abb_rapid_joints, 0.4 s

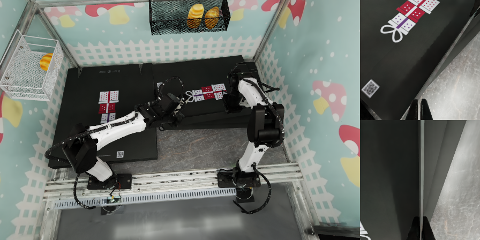R joints 3 105 83 -70 -3 83, 326 -275 95, -5 5 -100, -98 -19 5, 2. L joints -52 91 67 -26 -4 -5, 275 -22 154, 46 -45 -77, -70 -72 1, 0. Camera -166 -7 965, 46 -2 -89, -2 -100 1
T_ROB_R: MoveAbsJ [3.4,105.0,82.8,-70.0,-3.1,82.6], vmax, fine, tool0;
T_ROB_R: g_MoveTo 1.6;
T_ROB_L: MoveAbsJ [-52.1,90.5,66.8,-26.0,-3.6,-5.0], vmax, fine, tool0;
T_ROB_L: g_MoveTo 0.0;

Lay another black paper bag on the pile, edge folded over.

T_ROB_R: MoveAbsJ [2.3,110.9,87.7,-75.3,-0.5,87.2], vmax, fine, tool0;
T_ROB_R: g_MoveTo 0.0;
T_ROB_L: MoveAbsJ [-52.5,94.3,65.8,-16.0,-3.5,-4.0], vmax, fine, tool0;
T_ROB_L: g_MoveTo 0.4;
